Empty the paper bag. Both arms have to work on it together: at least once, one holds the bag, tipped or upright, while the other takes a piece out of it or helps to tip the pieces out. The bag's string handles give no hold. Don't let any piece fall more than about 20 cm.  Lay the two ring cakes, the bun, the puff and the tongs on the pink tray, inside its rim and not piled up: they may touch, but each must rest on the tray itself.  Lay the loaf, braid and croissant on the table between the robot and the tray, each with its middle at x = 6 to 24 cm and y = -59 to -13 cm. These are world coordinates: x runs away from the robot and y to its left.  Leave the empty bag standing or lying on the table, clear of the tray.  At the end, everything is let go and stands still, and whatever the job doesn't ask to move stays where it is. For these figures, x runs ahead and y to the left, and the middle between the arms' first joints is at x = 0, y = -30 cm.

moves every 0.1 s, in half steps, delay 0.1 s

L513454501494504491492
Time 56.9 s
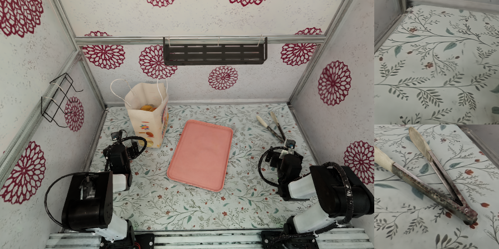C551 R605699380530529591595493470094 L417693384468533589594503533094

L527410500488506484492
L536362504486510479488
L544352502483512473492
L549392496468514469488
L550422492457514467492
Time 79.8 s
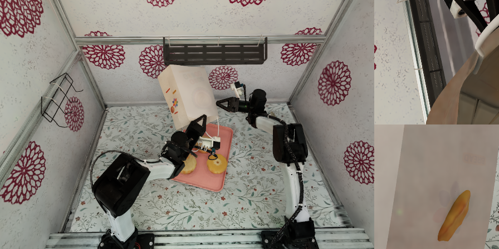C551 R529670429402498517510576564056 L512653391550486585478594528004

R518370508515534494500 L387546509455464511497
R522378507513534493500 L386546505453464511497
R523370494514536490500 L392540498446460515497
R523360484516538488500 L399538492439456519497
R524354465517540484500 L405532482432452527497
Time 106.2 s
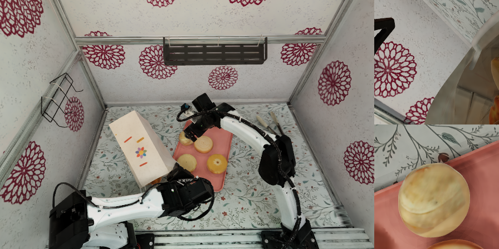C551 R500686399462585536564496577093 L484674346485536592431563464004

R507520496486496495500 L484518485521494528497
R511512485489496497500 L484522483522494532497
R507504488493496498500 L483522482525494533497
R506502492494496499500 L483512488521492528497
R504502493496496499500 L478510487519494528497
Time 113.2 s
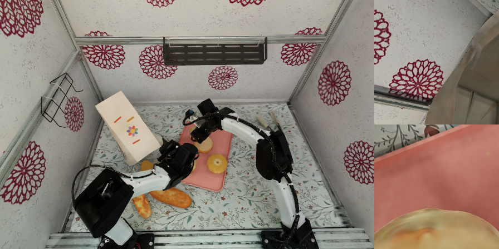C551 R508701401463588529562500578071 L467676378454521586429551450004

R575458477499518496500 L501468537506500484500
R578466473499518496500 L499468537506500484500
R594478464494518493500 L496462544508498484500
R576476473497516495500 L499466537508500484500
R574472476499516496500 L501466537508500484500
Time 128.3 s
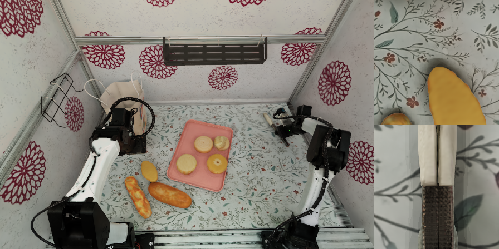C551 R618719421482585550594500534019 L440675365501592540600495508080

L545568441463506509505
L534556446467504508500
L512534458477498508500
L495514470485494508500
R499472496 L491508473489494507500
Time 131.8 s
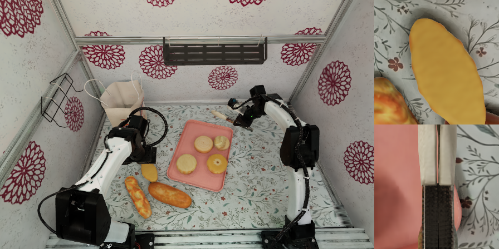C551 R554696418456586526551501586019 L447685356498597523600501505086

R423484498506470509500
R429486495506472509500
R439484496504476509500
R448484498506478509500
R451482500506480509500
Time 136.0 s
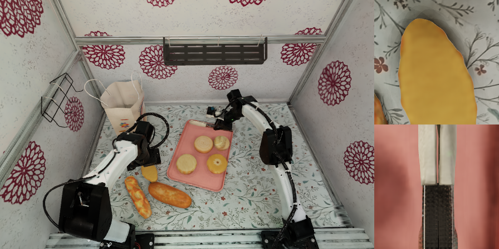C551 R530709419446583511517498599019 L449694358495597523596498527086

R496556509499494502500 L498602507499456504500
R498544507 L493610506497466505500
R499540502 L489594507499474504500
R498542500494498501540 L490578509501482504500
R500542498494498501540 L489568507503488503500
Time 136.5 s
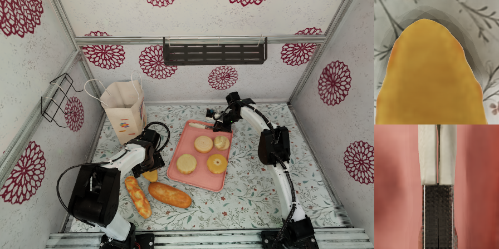C551 R530712420445583511514497599027 L450710359491598520589499545086

R501540498494498499525 L488552501501492506500
R505532497494500499500 L488540495498494507500
R505520497 L488526493498496507495
R506508499 L487524489495496505495
R506506499 L486524485493496506490
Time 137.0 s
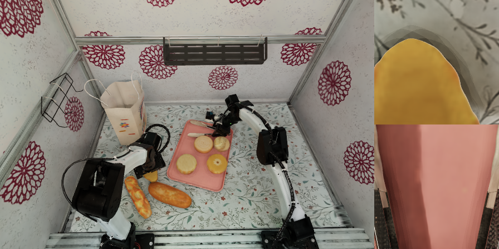C551 R529717420444582508513499599059 L451715362492597523588497547084

R506506499 L487524481493496506490
R506506499 L489522482493496506490
R506506499 L491514488495496505490
R504506499 L495504495499498502490
R504504499 L495502497499498502490
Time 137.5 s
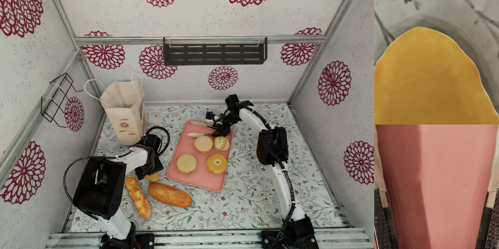C551 R529717420444582508513499599059 L449718360489597521588500548065

R501504498 L497500497498500500490
R501504498 L500500498498500500490
L501500498498500500490
L501500498498500500495
L500500498498500500495
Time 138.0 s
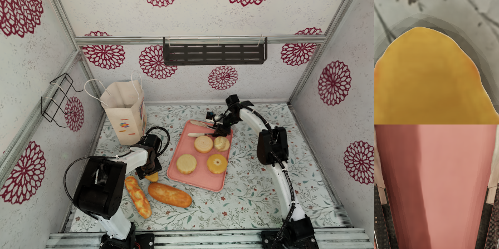C551 R530717420444582508514499599059 L449718360488597521587500549058

L500500498500500500495
L500500498500500500505
R515476494
R533452492
R541438492
R547412490
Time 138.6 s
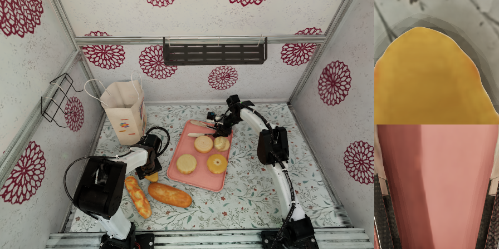C551 R532718419445583506514502599059 L449718360488597520587500549058

R545384489509500502500
R534366489513498503500
R526358473516500506500
R522368457515504509500
R520378446513506509500
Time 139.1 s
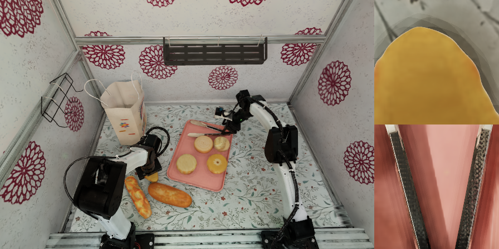C551 R541707415446584506517504598059 L449718360488597520587501549058

R514368439520512514500 L500472500
R512360431523516517500 L500444500
R510352417524520521500 L502416501
R508344422526522522500 L504398509
R505360435526522522500 L505420511
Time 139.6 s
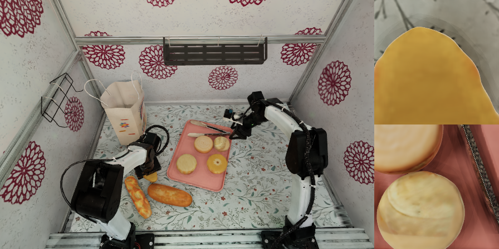C551 R547690397445582512525502597059 L448712358488597519587502549058

R503380444521520519500 L501454504
R504398448517518518500 L500480500
R500424467512512516500 L501486504
R503424462512512516500 L505484511
R503420454512512516500 L505484513
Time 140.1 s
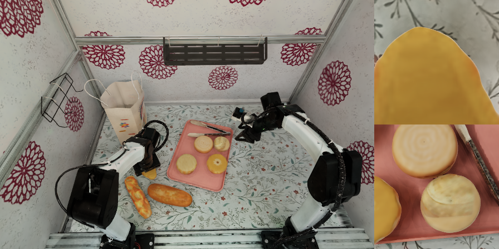C551 R549674385442577525536497593059 L448706358487598518587503549058

R506412439512514516500 L504484516506500499500
R501416454514510515500 L503486514
R503416452514512515500 L502492510
R505426445510512514500 L501496504
R508422432508514515500
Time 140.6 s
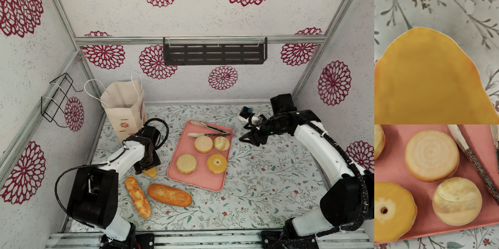C551 R551664375440573533543494590059 L449704359488597520587501549058

R506428447509510512500
R507428447509512512500
R508434442507514513500
R512428433507516513500
R509436446507512511500
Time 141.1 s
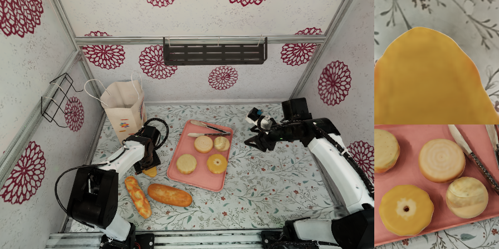C551 R553653365439569539550494587059 L449704360488597520587501549058

R509436446509512510500
R511436446507514511500
R515424437509516510500
R512430448511514510500
R512424448513514509500
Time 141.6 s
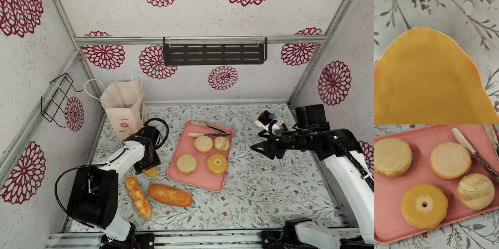C551 R555645353439566544556496583059 L449704360488597520587501549058

R511422446513514509500
R513414435513516509500
R512424448515512509500
R511426444515512509500
R512428439513514509500
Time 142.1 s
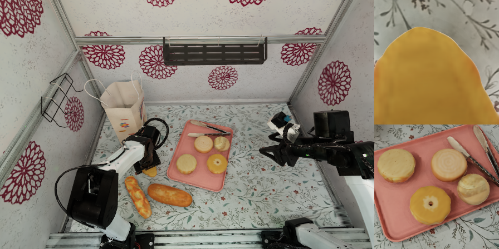C551 R558635343441562551563496578059 L449704360488597520587501549058

R513422435513516509500
R511428444513512509500
R510436450513512509500
R510446458510512508500
R507450463510510508500
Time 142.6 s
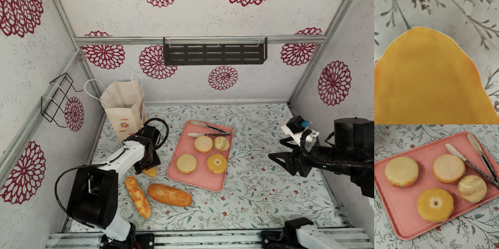C551 R560625333442558557568496573059 L449704360488597520587501549058

R508450467512510507500
R509452471512508507500
R508454473514508507500
R509454477514508507500
R507456478514506507500
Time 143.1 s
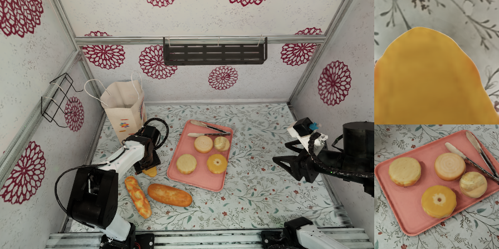C551 R561622328444558559571497571059 L449704360488597520587501549058

R510454481514506507500
R507454480516506506500
R504460483516504506500
R503464489514504507500
R509466494514506507500
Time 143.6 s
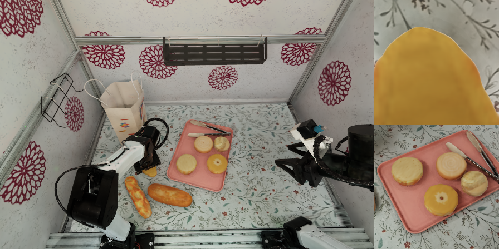C551 R561620325444558560572497570059 L449704360488597520587501549058

R507464496514504507500
R505464495516502508500
R503464495516502508500
R499468496514500507500
R498472499512500505500
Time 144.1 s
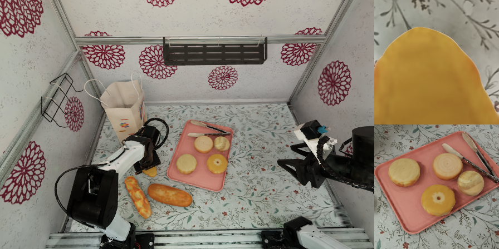C551 R562618324445556562573497568059 L449704360488597520587501549058

R497482503509500504500
R499492504
hold
R500504502
R498506500
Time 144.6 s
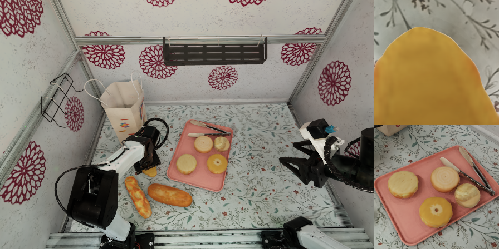C551 R562615324443551565573495568059 L449704360488597520587501549058

R498506500
R500506502
R500506502
R500504502
R500504500
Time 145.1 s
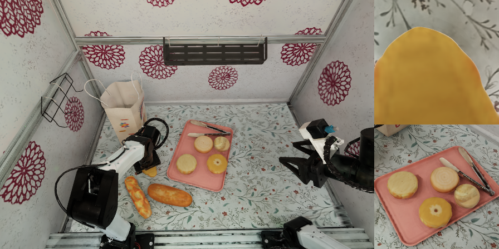C551 R562615324444551565573495568059 L449704360488597520587501549058

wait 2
L525492486
L551484471
L572476460
L552482467
L547488464498494500500
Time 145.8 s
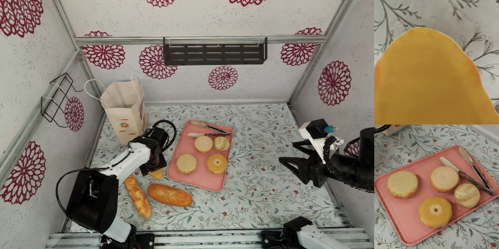C551 R562615324444551565573495568059 L458701356489597522589500546058

L550496459496492501500
L564496451497494503500
L551496463498494500500
L547500466499492502500
L548504461499490502500
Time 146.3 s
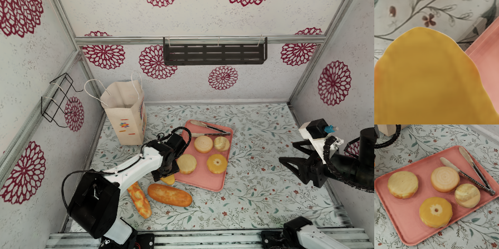C551 R562615324443551565573495568059 L470699349490597522589499545058

L563504456497492505500
L549508463497494503500
L543514465495490505500
L546516462496490507500
L561516456496492507500
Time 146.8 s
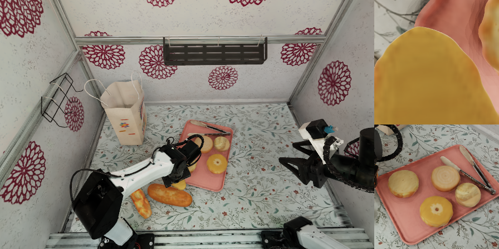C551 R562615324443552564573495568059 L482698343492597523589497546058

L547514464496494507500
L541514465496492507500
L544514460496490507500
L557516455496492509500
L542518461494494510500
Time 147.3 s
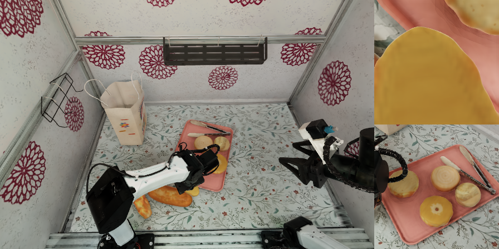C551 R562615324443552564573495568059 L496698337492597523589496546058

L538518464494492510500
L539518459494492510500
L555516454496494509500
L539518459496496509500
L534532463495494512500
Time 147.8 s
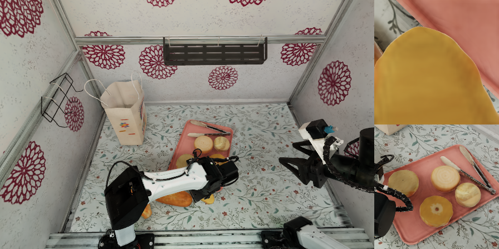C551 R562615324443552564573495568059 L510698329493597523589495546058

L532546463495494514500
L538554462495494514500
L523574468497496511500
L506588482498496509500
L492588494498496507500
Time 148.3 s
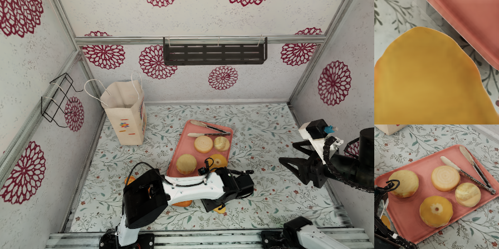C551 R562615324443552564573495568059 L519704323492597522588497547058

L484588496496496509500
L486580495498498509500
L487560497498498509500
L484546496498498509500
L480534495496498509520
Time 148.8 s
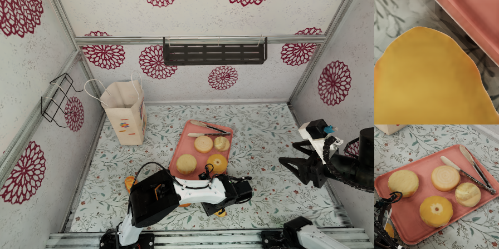C551 R562615324443552564573495568059 L520715323492597522588496548058

L478530493497500511520
L473530492495500514513
L471530491495500514500
L475526492497500513500
L482518494498500509500
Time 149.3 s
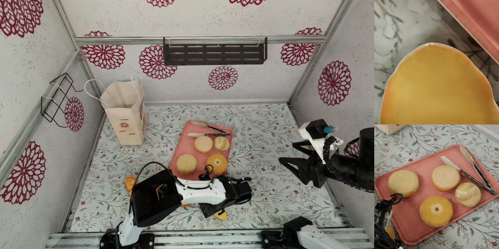C551 R562615324443552564573495568059 L519717323491597522588498548077

L487464497
L487416497
L459390500
L437374505
L411402507501498496500
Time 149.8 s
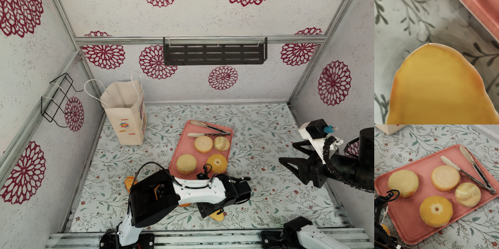C551 R562615324443552564573495568059 L515711322487597521588501548077

L394440505
L400474502498500507500
L408480502
L415476505
L415474506
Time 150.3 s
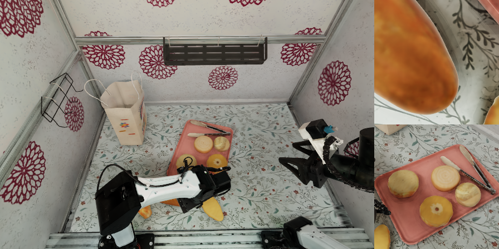C551 R562615324443552564573495568059 L496702323486597520586502551077

L416474508503504495500
L416476508501506498500
L417478506501506498500
L417480506502506500500
L415482505502506500500
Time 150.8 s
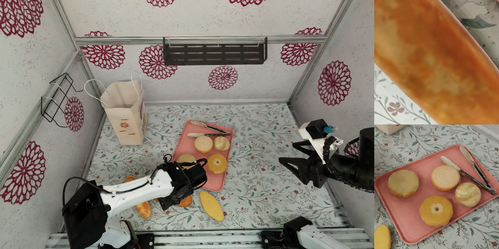C551 R562615324443552564573495568059 L479698324487597520585501553077

L417482504500508500500
L417482504500508500500
L417482504500510500500
L422486503500510500500
L448488498500512500500
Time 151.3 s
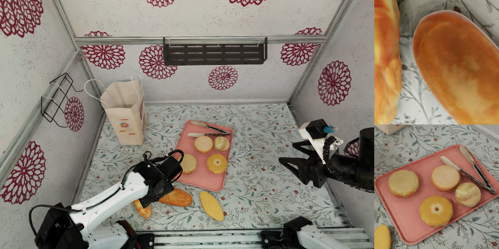C551 R562615324443552564573495568059 L460696326487597520583500556077

L460490497498512500500
L467492500498512499500
L466492502500508498500
L473492500501510496500
L481492498501510496500
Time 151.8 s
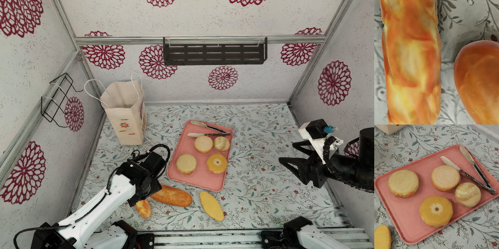C551 R562615324443552564573495568059 L450695326485597520584502555077

L485494499501508496500
L490494500501508496500
L490496500501508494500
L490494502501506494500
L492494502502506493500
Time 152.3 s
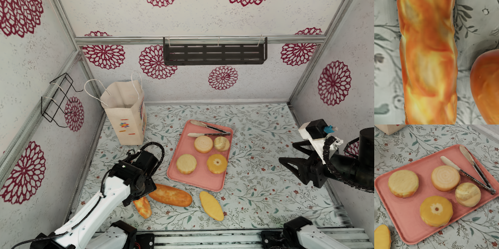C551 R562615324443552564573495568059 L446694326485597519584503554077

L500494502502506493500
L505494503503506495500
L509496504503506495500
L507496504503504495500
L507496504503504495500
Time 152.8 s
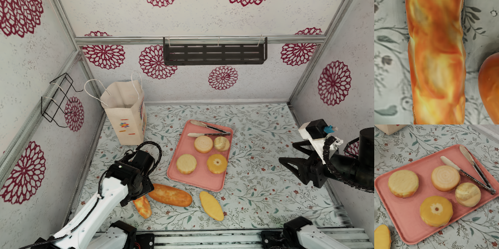C551 R562615324443552564573495568059 L444694326485597518585503553077

L507496504503504495500
L507496504503504495500
L507496504503502495500
L505496505
L503496505
